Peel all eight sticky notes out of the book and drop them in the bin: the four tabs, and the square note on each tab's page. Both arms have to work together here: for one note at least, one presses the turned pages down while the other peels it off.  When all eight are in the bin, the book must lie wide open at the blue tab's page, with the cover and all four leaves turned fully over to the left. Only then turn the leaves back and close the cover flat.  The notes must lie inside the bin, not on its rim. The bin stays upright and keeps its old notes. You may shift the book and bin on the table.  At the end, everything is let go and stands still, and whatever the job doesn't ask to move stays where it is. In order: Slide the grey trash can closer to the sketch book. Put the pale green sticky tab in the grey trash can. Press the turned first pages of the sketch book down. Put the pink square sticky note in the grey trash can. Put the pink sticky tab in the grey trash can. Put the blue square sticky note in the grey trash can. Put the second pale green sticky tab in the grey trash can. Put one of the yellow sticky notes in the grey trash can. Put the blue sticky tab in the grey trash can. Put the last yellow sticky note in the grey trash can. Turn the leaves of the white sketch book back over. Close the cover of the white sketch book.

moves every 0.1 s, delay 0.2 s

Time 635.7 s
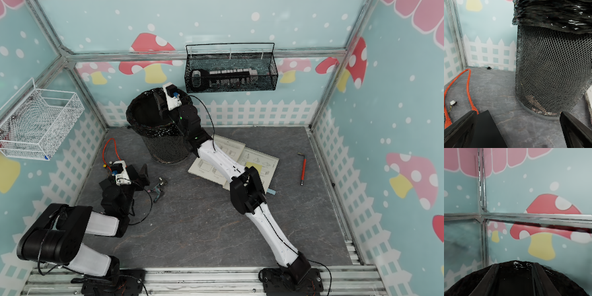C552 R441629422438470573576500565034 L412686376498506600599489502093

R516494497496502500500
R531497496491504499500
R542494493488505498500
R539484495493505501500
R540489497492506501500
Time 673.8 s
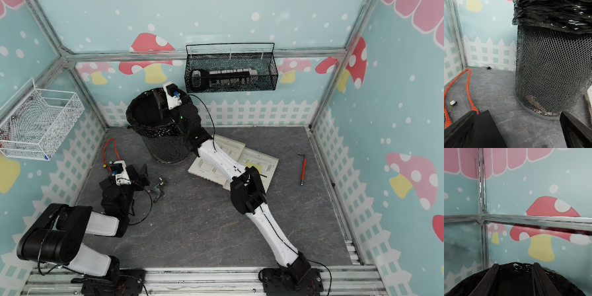C552 R442627422439469572576500565034 L412686376498506600599489502093

R516498498496502500500
R531498497491504499500
R543494493487505498500
R555470489490507502500
R560455487491508505500
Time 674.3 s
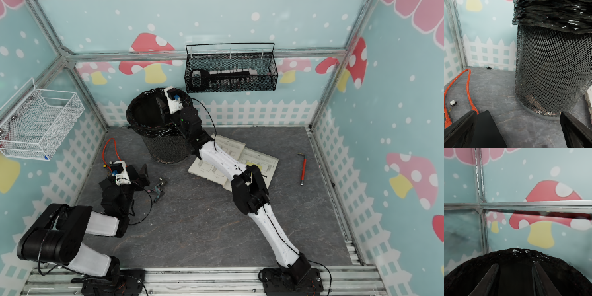C552 R443636422437480575577501564034 L412686376498506600599489502093

R558459486491508505500
R553478486487508503500
R550497488484508501500
R545509490483507499500
R545515490481508499505
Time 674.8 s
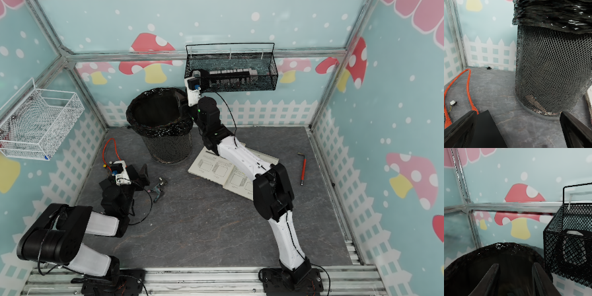C552 R464627419445490583582510556034 L412686376498506600599489502093

R546516488479509499505
R536510487484508500500
R534511486483508500507
R535518485481509499507
R529516487485507499500
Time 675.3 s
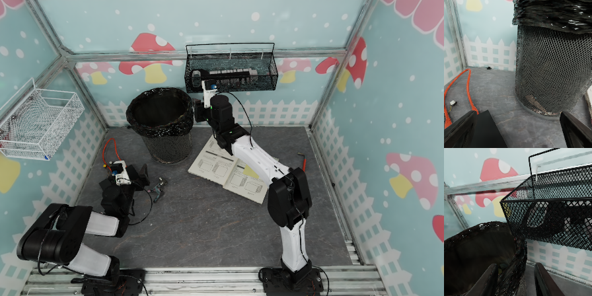C552 R479634417453511587587518545040 L412686376498506600599489502093

R529521485484508499507
R532525485483509499507
R528520486485508499500
R529522485484509499507
R530524484484510499507
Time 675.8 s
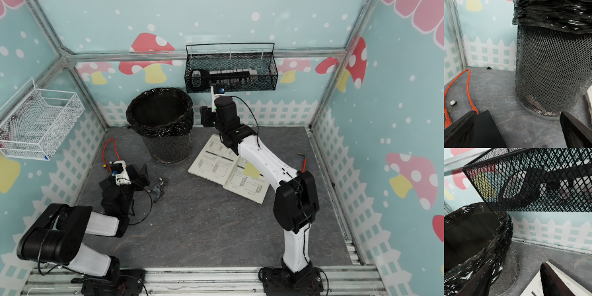C552 R487644413460531586591524534051 L412686376498506600599489502093

R527519484486509499500
R529522484485509499507
R530525483484509499507
R527520484486508499500
R528523483485509498507
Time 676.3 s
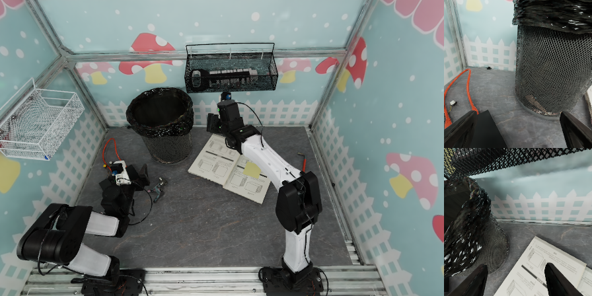C552 R495656410469550581594526520063 L412686376498506600599489502093

R529526482484510498506
R526522484486509499500
R528526485484509498507
R529531484483509497507
R524528486485508498500
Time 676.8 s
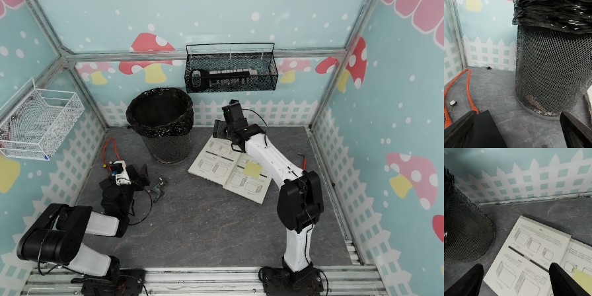C552 R504666406477565572596527507072 L412686376498506600599489502093

R523532486483508498507
R523538486481509497507
R520534488483507498500
R522534487482508498507
R523533485482508498507
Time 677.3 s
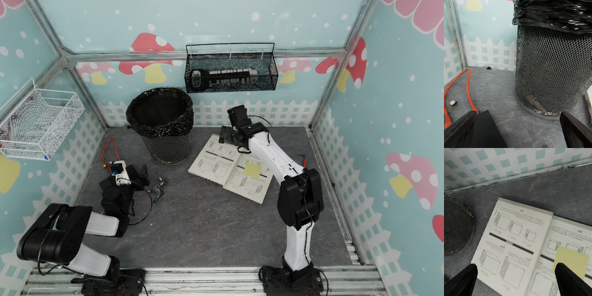C552 R513677402486579560597523492083 L412686376498506600599489502093

R519526487485507498500
R521530485483507498500
R523533484482508498500
R521529486484507498500
R523532484482508498500
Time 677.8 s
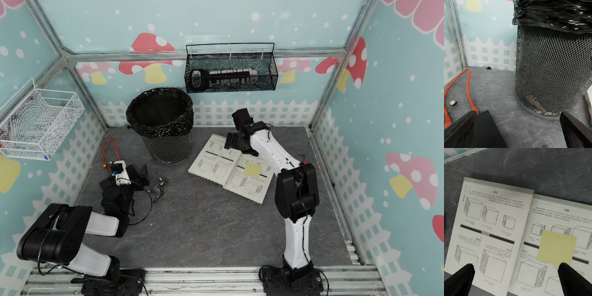C552 R520688399492589545597518481090 L412686376498506600599489502093

R522530484483507498500
R521528484484507498500
R516520485488505498500
R513517486489504499500
R511513488490504499500
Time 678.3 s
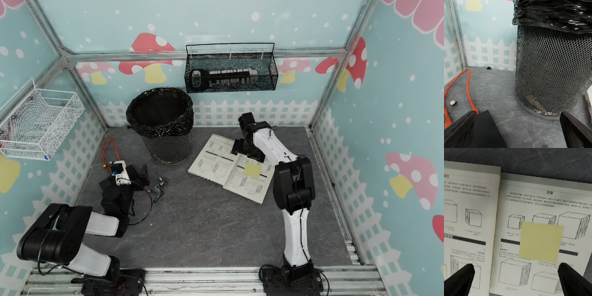C552 R529700395498597526595510469090 L412686376498506600599489502093

R510514489490504499500
R510514489491504499500
R510513488492504499500
R509510489493503499500
R508510489493503499500
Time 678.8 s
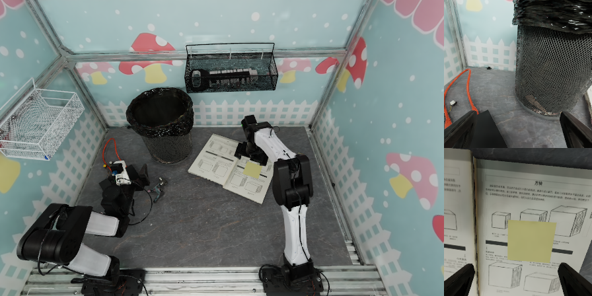C552 R533705393500598517594506465090 L412686376498506600599489502093

R508511489492503499500
R508512489492503499500
R507508491494503499500
R505505491495502499500
R503502492496502499500
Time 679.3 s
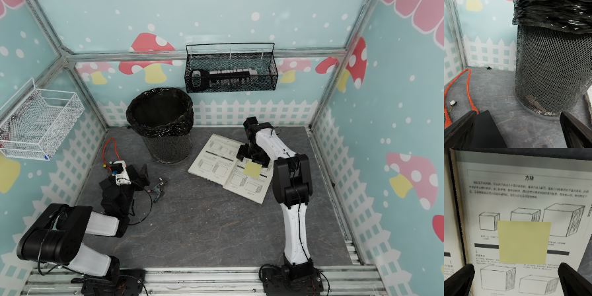C552 R535708392501599512593504463090 L412686376498506600599489502093

R502502492496501499500
R502502493496501499500
R502503493496501499500
R502503494497501499500
R502502495
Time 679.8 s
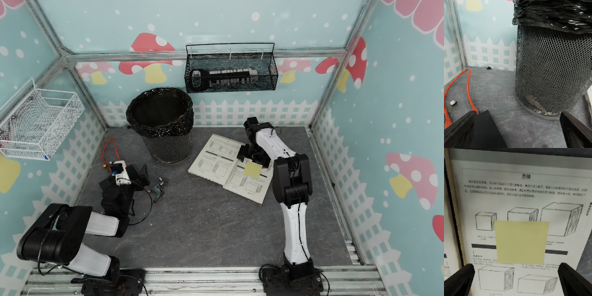C552 R536709392501599511593503462090 L412686376498506600599489502093

R501501497
R501500498
R501500498
hold
hold
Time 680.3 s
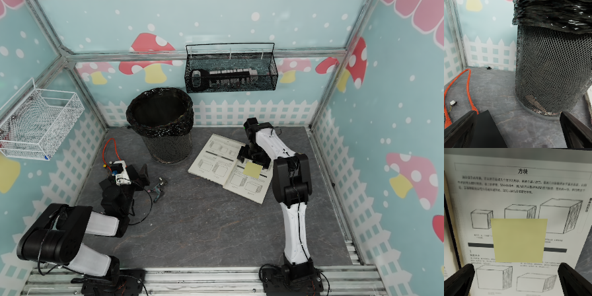C552 R536709391501600509592502462090 L412686376498506600599489502093

hold
R502511500
R503519500
R503520501
R502519504
R501518507
R500517505
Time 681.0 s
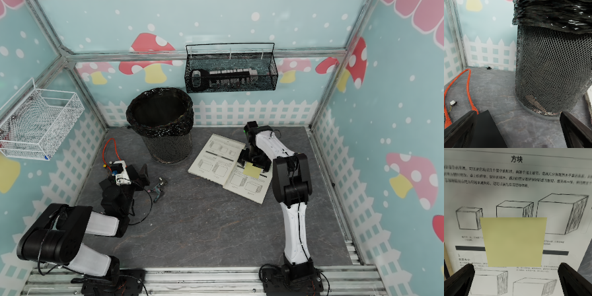C552 R536713389502600507592501461090 L412686376498506600599489502093

R500516505
R500514504
R500513504
R501514503
R501515503
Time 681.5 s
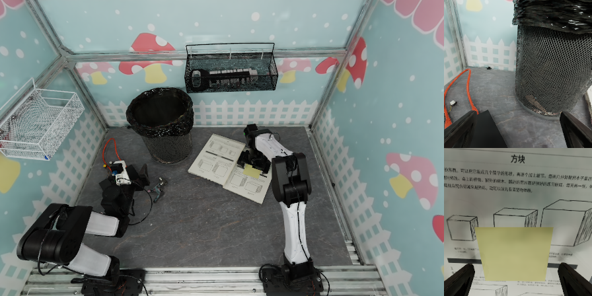C552 R537717390502600508592501461090 L412686376498506600599489502093

R501515502
R501512502
R500508503
R500507503501500500491
R500507503501500500491
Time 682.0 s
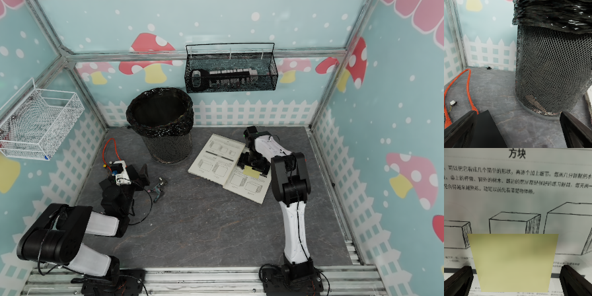C552 R537721390502600508592501461090 L412686376498506600599489502093

R500507502500499500495
R500507502
R500507502
R500507502
R500507502500500500486
R500507502500500500486
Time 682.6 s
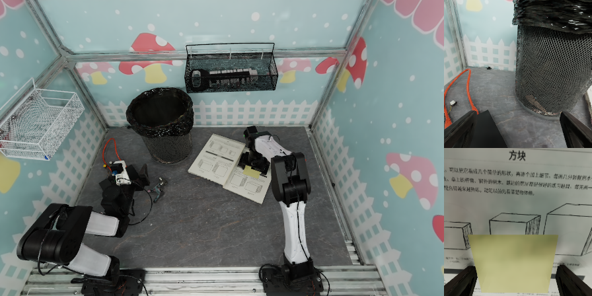C552 R537721390502600508592501461082 L412686376498506600599489502093

R500507501500500500492
R500507500499500500494
R500507500499500500494
R500507500499500500494
R501507500499500500504
R500507500
R500507500
R501507500
R500507500
R501507500
R500507500
R500507500
R501499500
R500492500
R499483500500499500500
R498475501502499500500
R492459504509495501500
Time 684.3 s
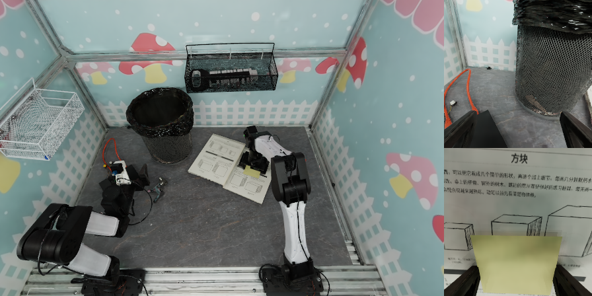C552 R537720390502600509592502461075 L412686376498506600599489502093

R486443508517492503500
R480428511524490504500
R474418514530488505500
R478434514524490504500
R478443514524491503500
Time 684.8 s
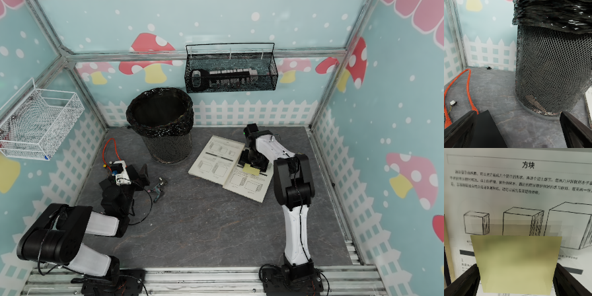C552 R534712391499598518594507466075 L412686376498506600599489502093

R478449515524491502500
R473445513527490501500
R468434517531489502500
R467427520534490503500
R468426521535490504500
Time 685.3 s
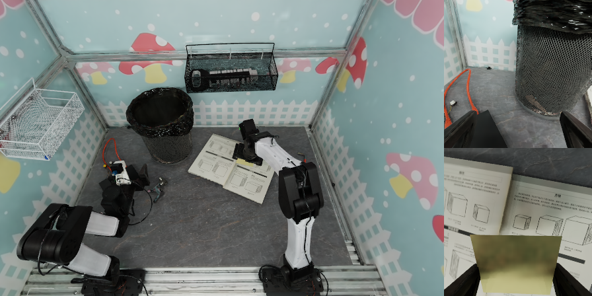C552 R526699394493591541597516481075 L412686376498506600599489502093

R469427521535491504500
R469427520535491504500
R468425520535490504500
R468423518536490504500
R468420517537490504500
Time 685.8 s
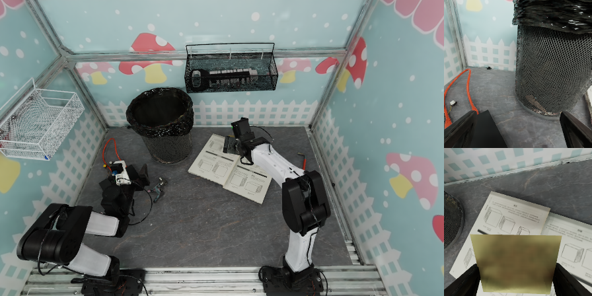C552 R514684401484573567598522499075 L412686376498506600599489502093

R477431512529493504500
R477429511529493505500
R476425511531493505500
R471420510534491505500
R477431505528493505500
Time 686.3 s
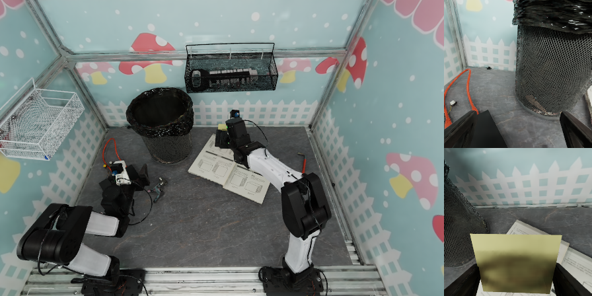C552 R505673406476554581597521515075 L412686376498506600599489502093

R477431505528493505500
R476432506529492505500
R470428507532490505500
R465427507534489505500
R461428507534488505500
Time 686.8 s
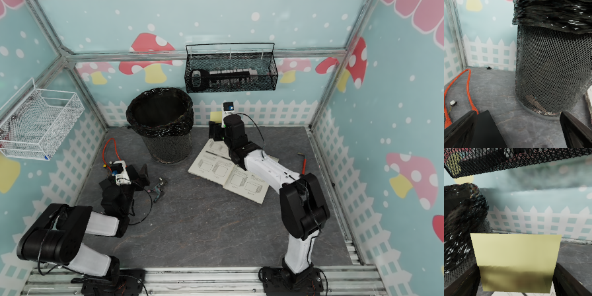C552 R497657411467526591594517529075 L412686376498506600599489502093

R460424506536488506500
R471430501529490506500
R471432498530490506500
R468434497531490506500
R458439498526490506500
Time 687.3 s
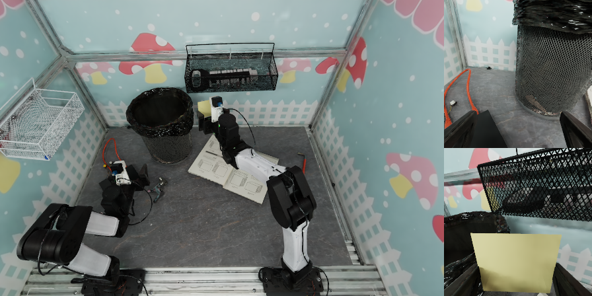C552 R485646417456501590590508543075 L412686376498506600599489502093

R452447496519490505500
R450451494513490504500
R464454493510492504500
R465465494507493503500
R463478497504493501500
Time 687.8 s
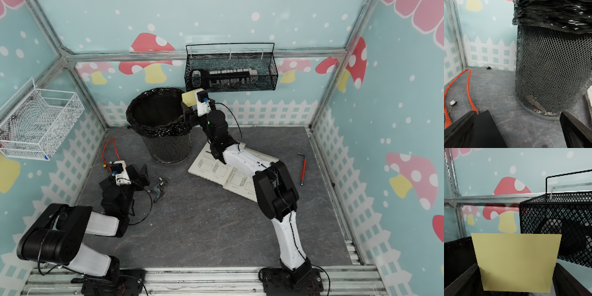C552 R469636421448481583585501553075 L412686376498506600599489502093

R456485499503493501500
R461489496502493500500
R466488494502494500500
R473483494502495500500
R476478494503496501500
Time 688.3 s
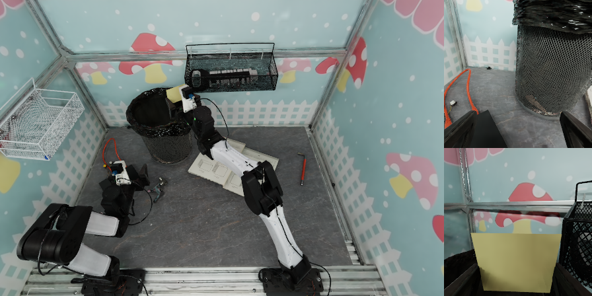C552 R455634423443479579581501559075 L412686376498506600599489502093

R479478493503496501500
R481481492503496501500
R483483492503496501500
R485484493503497501500
R486483492503497501500
